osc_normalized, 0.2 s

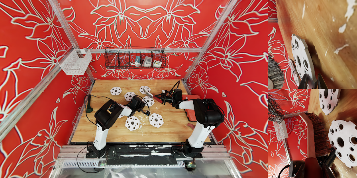R 407 -136 117, 36 91 -22, -21 -15 -97, 30. L 381 -30 31, 55 -60 -58, -39 42 -82, 14. Camera -60 64 791, 64 1 -76, 0 -100 -1

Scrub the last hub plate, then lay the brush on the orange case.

[-0.034, 0.082, -0.010, 0.038, 0.050, 0.023, 1.00, 0.000, 0.000, 0.000, 0.000, 0.000, 0.000, 0.78]
